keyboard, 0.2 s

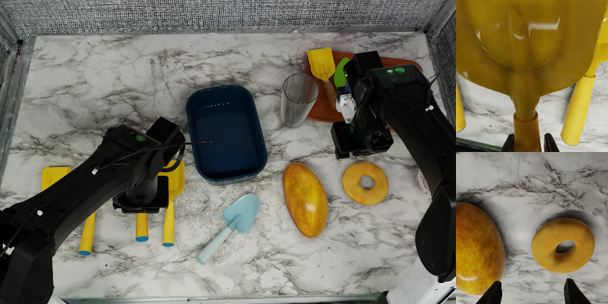R 261 757 335, 4 100 -3, 99 -3 16, 51. L -179 797 226, -18 98 -9, 98 18 6, 21. Camera 881, 0 91 41, 100 0 0

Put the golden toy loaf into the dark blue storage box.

R> a32 f7 s28 q2 L> a22 f12 s9 e1 x21
